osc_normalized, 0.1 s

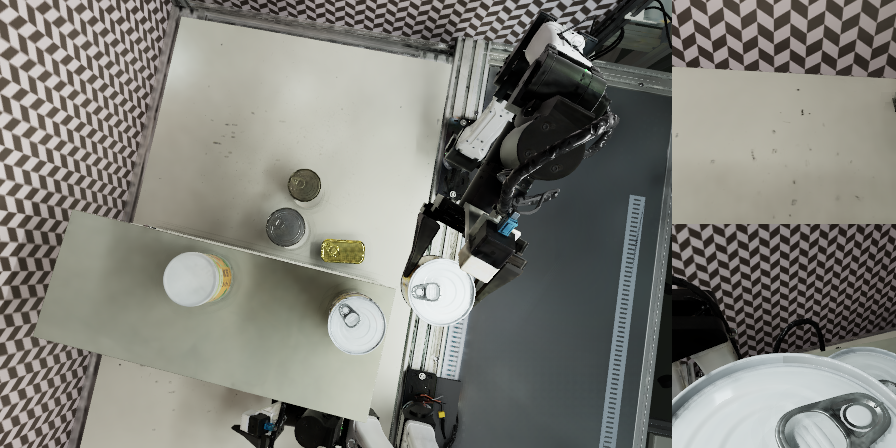R 113 1 533, 31 91 -26, 95 -32 1, 74. L 379 316 120, 98 9 -16, 9 -100 0, 95. Camera 232 4 1038, 3 -9 -100, -98 -18 -1

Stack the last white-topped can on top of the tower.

[-0.002, -0.001, 0.001, -0.002, -0.001, 0.004, 0.30, 0.000, 0.000, 0.000, 0.000, 0.000, 0.000, -1.00]
